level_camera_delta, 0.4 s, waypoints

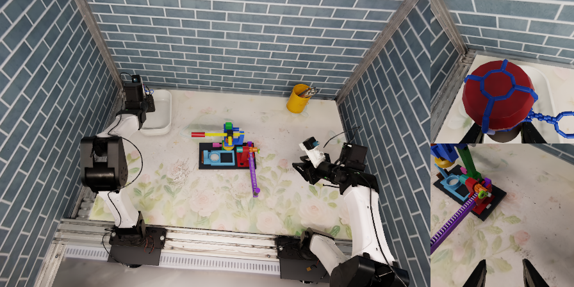R 323 728 353, -45 67 59, 79 0 61, 40. L -291 751 659, -12 56 82, 99 0 15, 39. Camera 911, 2 86 51, 100 -2 0

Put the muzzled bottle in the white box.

R500500500500500500499 L510519556510505502489
